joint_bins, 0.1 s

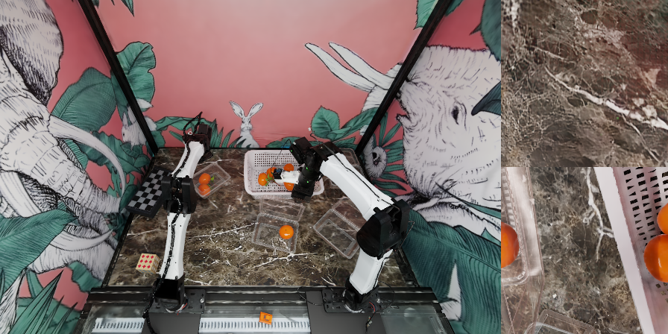R joints 27 106 105 -82 1 -45, 331 -138 197, 11 5 -99, 94 -32 9, 79. L joints -4 149 144 -64 -24 -43, 580 314 92, 37 36 -86, 68 -74 -2, 79. Camera -122 61 882, 64 -1 -77, 0 -100 1

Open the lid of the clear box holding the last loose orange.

134 123 119 130 129 133 215 128 128 128 128 128 128 216
